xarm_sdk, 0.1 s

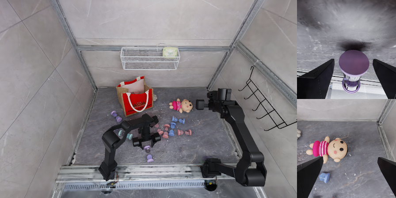R 353 -314 271, 74 -3 -67, -2 -100 1, 86. L 149 70 28, -43 -7 -90, 24 -97 -3, 60. Camera -122 81 885, 63 -2 -77, -1 -100 2
right.set_servo_cartesian([352.5, -313.8, 270.9, 178.8, -47.6, -0.5])
right.set_gripper_position(849)
left.set_servo_cartesian([149.4, 70.2, 28.4, -178.0, 25.7, 14.5])
left.set_gripper_position(594)

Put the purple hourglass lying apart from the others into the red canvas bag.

right.set_servo_cartesian([352.5, -313.8, 271.0, 178.9, -47.6, -0.5])
left.set_servo_cartesian([145.9, 69.2, 21.0, -178.4, 25.6, 14.3])
left.set_gripper_position(530)
